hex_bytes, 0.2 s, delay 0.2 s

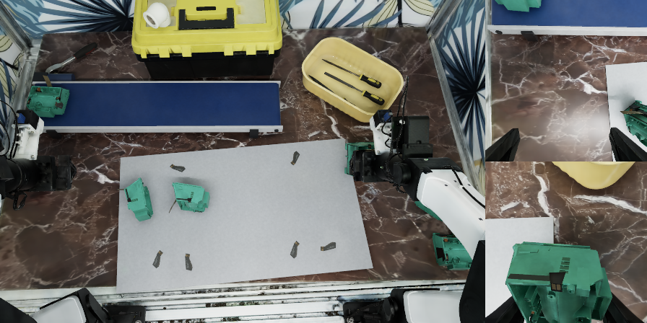R 289 806 339, -10 88 46, 99 7 8, 70. L -392 728 288, 1 91 42, 100 -1 1, 92. Camera 871, 0 92 39, 100 0 0

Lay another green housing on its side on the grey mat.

7AC6A07C080B93A7F363380080080080080080000D
